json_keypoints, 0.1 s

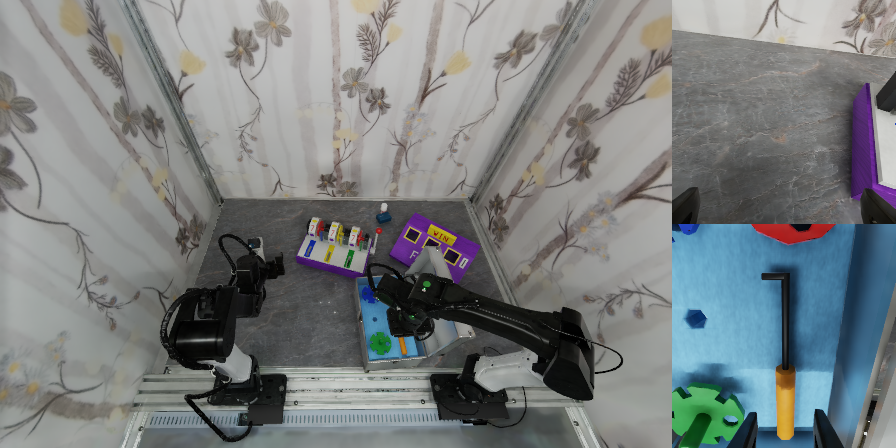R 125 -120 132, 4 -1 -100, 8 -100 1, 35. L 389 301 93, 91 -6 -41, -1 -99 11, 96. Camera -127 73 901, 63 -1 -77, -1 -100 1
{"right": {"points": [119.8, -119.1, 251.9, 122.3, -92.7, 131.7, 126.7, -147.6, 132.4]}, "left": {"points": [279.3, 307.7, 141.3, 388.1, 243.1, 99.2, 389.3, 358.8, 85.8]}}

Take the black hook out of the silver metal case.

{"right": {"points": [119.9, -119.3, 240.7, 124.4, -91.6, 120.9, 129.0, -146.3, 121.0]}, "left": {"points": [279.3, 307.7, 141.4, 388.1, 243.0, 99.4, 389.4, 358.8, 86.0]}}
